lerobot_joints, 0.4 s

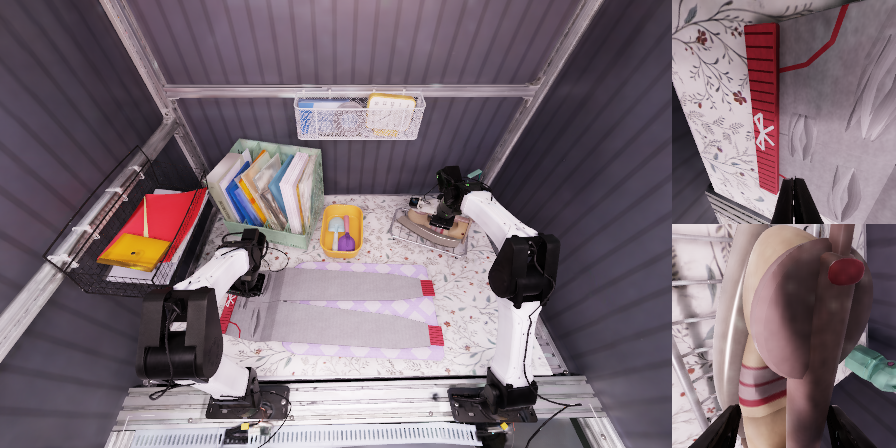R joints 6 128 115 -52 13 -65, 538 -282 120, 43 -17 -89, 83 -33 46, 59. L joints 2 92 58 -55 -22 4, 268 373 73, -1 37 -93, -5 -93 -37, 0. Camera -44 80 798, 63 1 -78, 1 -100 0
{"right_j1.pos": 6.4, "right_j2.pos": 128.3, "right_j3.pos": 115.3, "right_j4.pos": -51.9, "right_j5.pos": 12.9, "right_j6.pos": -64.8, "right_grip.pos": 68, "left_j1.pos": 1.7, "left_j2.pos": 91.8, "left_j3.pos": 57.8, "left_j4.pos": -54.8, "left_j5.pos": -22.3, "left_j6.pos": 4.4, "left_grip.pos": 0}

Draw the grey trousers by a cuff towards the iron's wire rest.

{"right_j1.pos": 13.6, "right_j2.pos": 118.1, "right_j3.pos": 107.1, "right_j4.pos": -74.1, "right_j5.pos": 9.6, "right_j6.pos": -65.0, "right_grip.pos": 72, "left_j1.pos": 1.5, "left_j2.pos": 90.9, "left_j3.pos": 58.1, "left_j4.pos": -55.7, "left_j5.pos": -22.3, "left_j6.pos": 3.5, "left_grip.pos": 0}
